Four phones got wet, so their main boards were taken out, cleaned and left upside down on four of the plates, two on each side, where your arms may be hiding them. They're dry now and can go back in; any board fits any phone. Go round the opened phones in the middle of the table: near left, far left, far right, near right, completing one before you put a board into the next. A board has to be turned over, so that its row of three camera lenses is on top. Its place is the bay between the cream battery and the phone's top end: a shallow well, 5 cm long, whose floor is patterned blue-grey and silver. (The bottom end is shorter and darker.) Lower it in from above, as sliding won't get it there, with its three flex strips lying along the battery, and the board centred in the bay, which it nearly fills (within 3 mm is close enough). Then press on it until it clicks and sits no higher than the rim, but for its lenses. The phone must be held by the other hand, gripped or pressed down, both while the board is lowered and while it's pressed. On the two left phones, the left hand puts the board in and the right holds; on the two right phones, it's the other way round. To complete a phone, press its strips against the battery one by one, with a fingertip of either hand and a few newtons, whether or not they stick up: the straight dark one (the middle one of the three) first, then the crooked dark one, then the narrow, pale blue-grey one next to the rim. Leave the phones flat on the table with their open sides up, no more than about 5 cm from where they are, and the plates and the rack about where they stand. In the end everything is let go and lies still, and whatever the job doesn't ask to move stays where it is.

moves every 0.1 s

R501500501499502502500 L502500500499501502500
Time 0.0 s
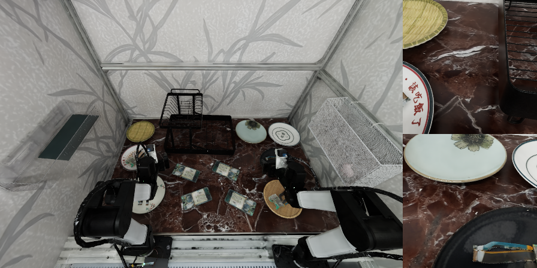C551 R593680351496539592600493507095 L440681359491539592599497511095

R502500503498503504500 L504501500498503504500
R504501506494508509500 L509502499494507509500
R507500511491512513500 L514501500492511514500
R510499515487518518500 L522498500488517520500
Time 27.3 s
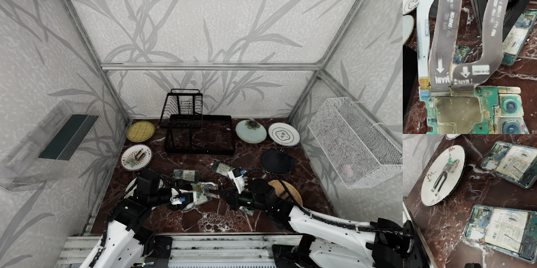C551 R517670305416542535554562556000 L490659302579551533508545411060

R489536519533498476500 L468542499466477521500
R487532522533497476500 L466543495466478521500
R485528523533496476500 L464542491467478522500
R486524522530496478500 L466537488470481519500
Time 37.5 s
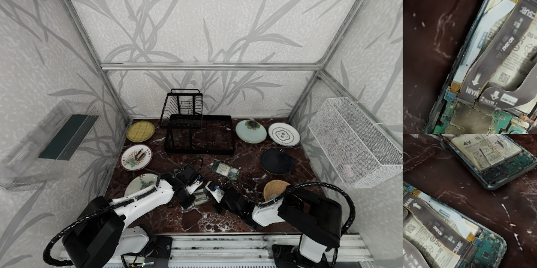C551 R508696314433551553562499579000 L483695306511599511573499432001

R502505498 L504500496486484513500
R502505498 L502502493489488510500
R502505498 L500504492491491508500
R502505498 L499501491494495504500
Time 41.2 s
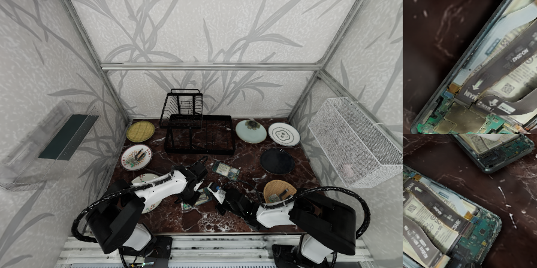C551 R511696312436557551562498579000 L484696305499600501582501443000

R488444509508502514500
R501441506502506512500
R511438504498510511500
R522435509493517513500 L504494503501505500500
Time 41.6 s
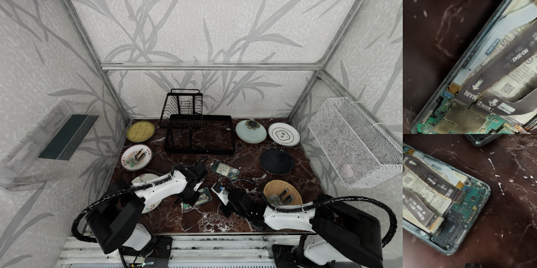C551 R519693308443566549565500576000 L484696305499600501582501443000

R531440514489523514500 L507487505502510501500
R538451519485529514540 L510486507503516502500
R540457522484532514540 L509489507503520504500
R535457523485534515540 L507497506503522506500
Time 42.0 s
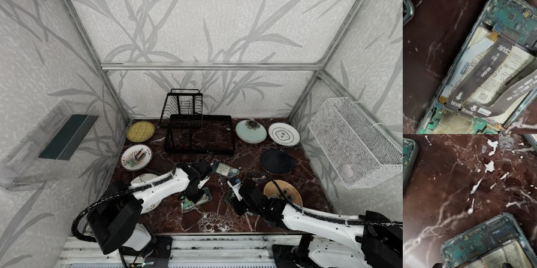C551 R539692307462581546585510552043 L490690308502600506574502432000

R530453525488534517540 L505503507502524508500
R527453525491535518540 L506508508502525509500
R527455525493535517529 L506509509503526509500
R525458524494535516513 L506510509503525508500
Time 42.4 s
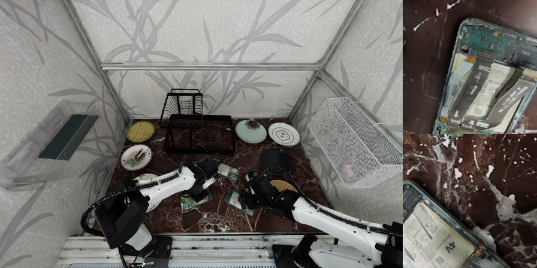C551 R557691307481591536598515514092 L494690310499600509556508418000

R524459525496535516505 L507511510504524507500
R524461526498536515500 L506516510504520506500
R524463526499536514500 L506521509503518506500
R523465526500536512500 L503518507502512505500
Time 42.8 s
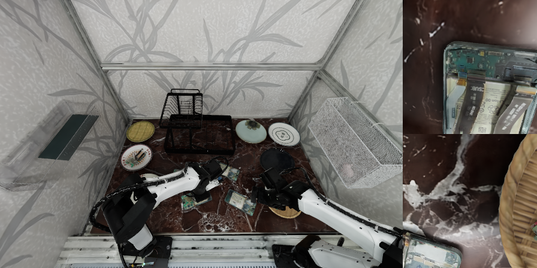C551 R572690304494598521596511474094 L497693312498599512540512409000

R523468527501537511500 L499514505501508504500
R523473526501537509500 L497509503501505504500
R525476526501537508500 L496508502500503504500
R525478526502537506500 L495508501500502504500
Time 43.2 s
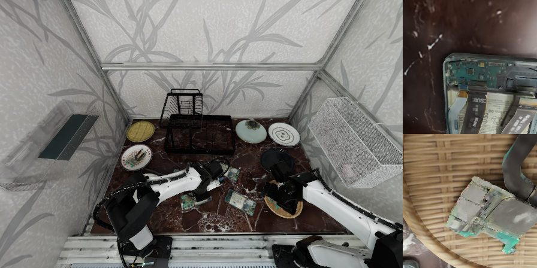C551 R585689300502600503579501439094 L497694313498599514536513408000

R526480527503537505500 L495509500500502504500
R522481529505533504500 L496508500500501503500
R519483530507530504500 L496506499
R512483533511522503500 L497504499
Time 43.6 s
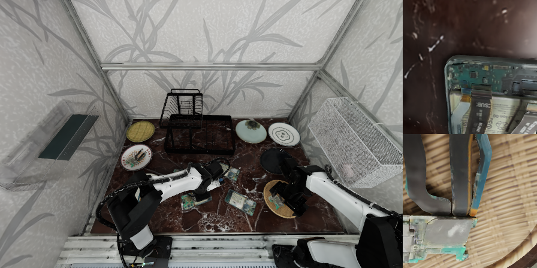C551 R594689296503599486555487418094 L497695314496599514535515407000

R507484536514517503500 L497503498
R502484540517511502500 L497503498
R500485542519507502500 L498502498
R499485544520505502500
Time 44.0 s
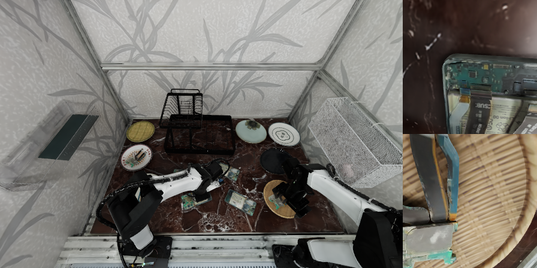C551 R596689294502598481548482414094 L497696313495599514535515407000

R499485544521504502500
R499485545521504502500
R499485545521504502500
R499487542520503502500
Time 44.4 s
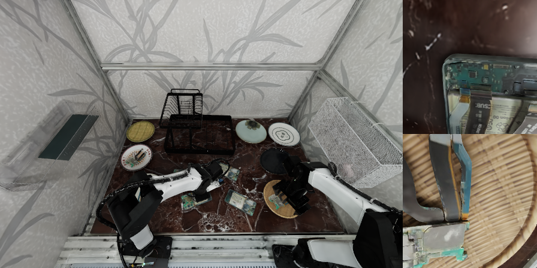C551 R595687298501599486546487412094 L497696313495599514535515407000

R499491533517501502500
R499495525513501501500
R499498519510500501500
R499499514507500500500
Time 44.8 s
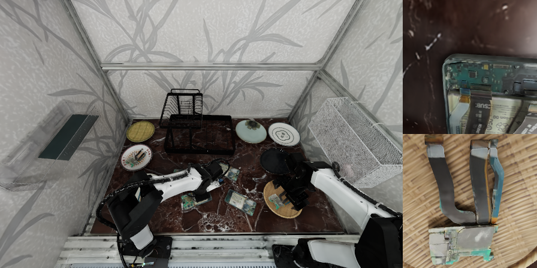C551 R595685303500600497544497410094 L497696313495599514535515407000

R500500509504500500500
R500500504
hold
hold
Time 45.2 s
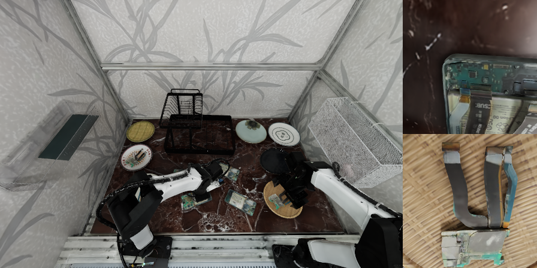C551 R595685305499600500544500410094 L497696313495599514535515407000

hold
hold
R500510497 L501504500
R499519496 L501507499499501500500
R499526495 L501511499
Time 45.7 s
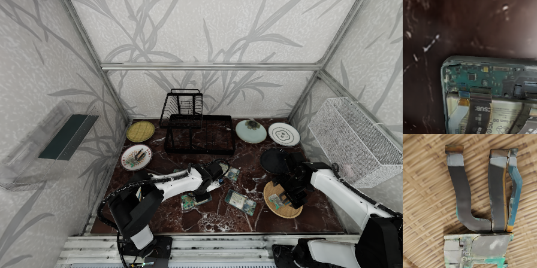C551 R595686306499600501544501410094 L497697313495599514535515407000

R499528494498501500500 L501512498
R500526496 L497513494497502501500
R500525497 L493515489495502503500
R500523495 L490517486494501504500
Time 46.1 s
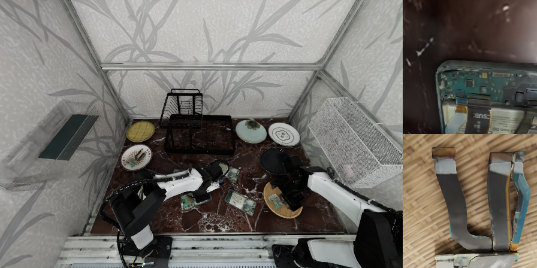C551 R595693305499600501543502410094 L497699313495599514534515407000

R499521493496500499500 L489519484492501505500
R499516493496500499486 L489518485493501505500
R500512493496500500486 L490517486493501505500
R501510492497500500492 L491517487493501504500
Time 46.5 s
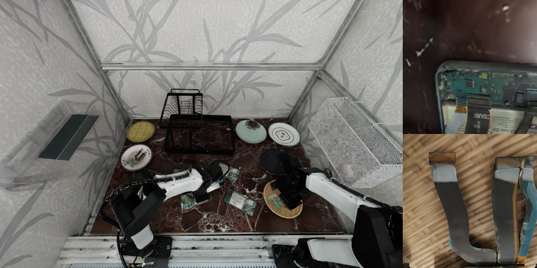C551 R595695306499600502543502410081 L497699313495599514534515407000

R501509491496500500500 L491516488494501504500
R499509491496499499472 L495502493496501502500
R499508491496499499472 L499488497499501500500
R500508492496499500486 L501482500500501499500
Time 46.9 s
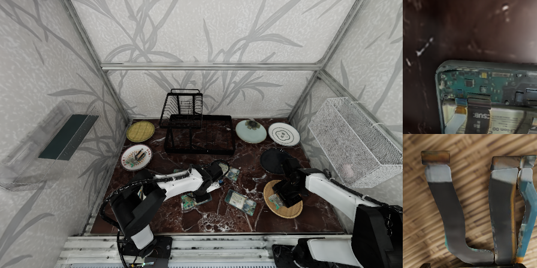C551 R595696305499600501543501410054 L496698313494599514534515407000

R501505494 L503479496
R501505495 L505475493
R500497496 L508479488
R500490497499500500500 L509485485502500497500
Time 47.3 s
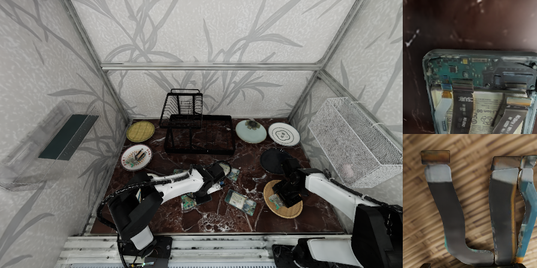C551 R595696305499600501543501410054 L497696311493599513531514406000

R500490497 L508496487501498498500
R500491497 L505505489501497498500
R500483499 L501505494501497498500
R501476500 L500503498501497498500
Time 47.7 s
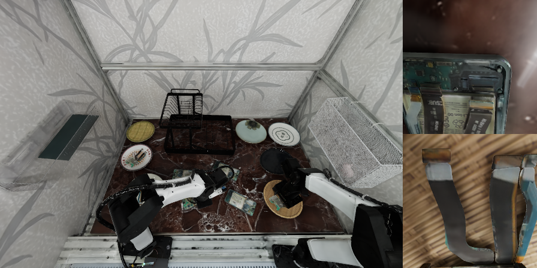C551 R595696304500600499543499410054 L499697306494599513531514406000

R501471501 L503498501501498498500
R500474503 L503497501501498498500
R500477502 L502497501
R500479501 L502497501
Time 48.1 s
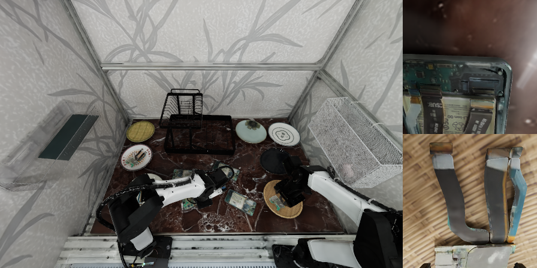C551 R595691303500600497543498410054 L499697306494599513532514406000

R500479503 L502497501
R500478505 L502497501
R500478505 L501497501
R500478504 L501497501
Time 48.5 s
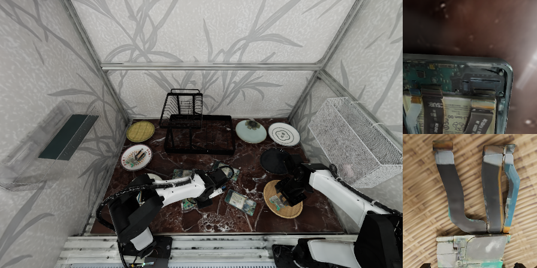C551 R595688303500600497543497410054 L499697306494599513533514407000

R500479504 L501497501
R500483503 L501497501
R500485503 L501497501
R500487504 L501497501
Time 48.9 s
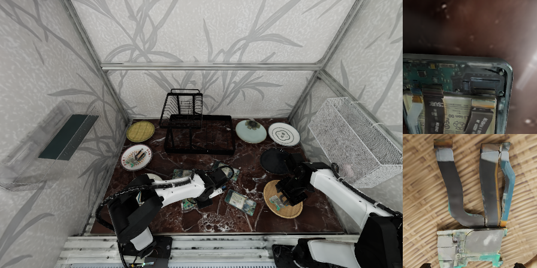C551 R595686303500600496543497410054 L499697307495599514533515407000

R500487505503500500500 L501498501
R500487505504500500500
R500488505504500500500
R500490504503500500500
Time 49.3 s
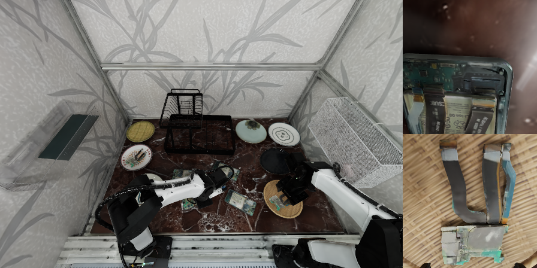C551 R595684304499600498543499410054 L499697307495599514533515407000

R500494502
R501498501
hold
hold
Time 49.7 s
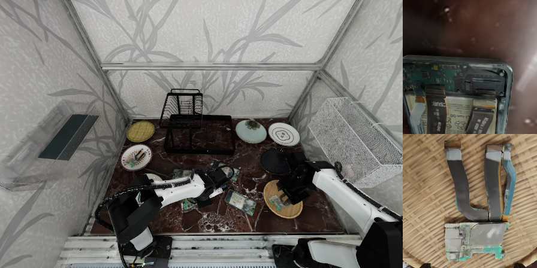C551 R595683304499600499543499410054 L499696307495599514533515407000

hold
hold
R500512499500499500540 L500504499
R501524497500499499540 L500507499
R501532496500499499522 L500510499
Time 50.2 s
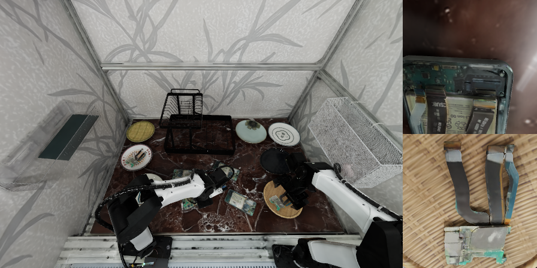C551 R595686303499600499543499410093 L500696307496599514533515407000

R501535496 L500513499
R502530501 L494518494497501502500
R502527503 L488522488494501505500
R502523502 L486523486493501507500
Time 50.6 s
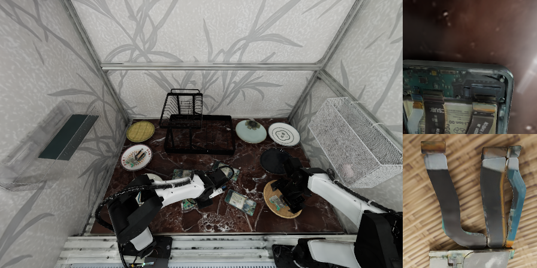C551 R595694302499600499543499410094 L499698307496599514533515407000

R501521499500499499500 L487522486493501507500
R501516499499499499486 L490518489494501505500
R501512498499499499486 L490516490495501505500
R502509498499500499492 L491516490495501505500
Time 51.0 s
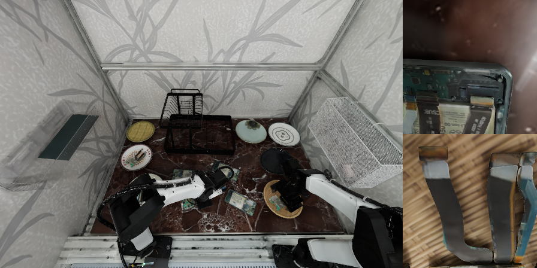C551 R595696303499600499543500410081 L499698306495599513533514407000

R502508496 L491515491495501504500
R502508495498499499473 L495501496498500502500
R502508495498499499473 L499487500500501501500
R502507496498499499485 L501482501501501500500
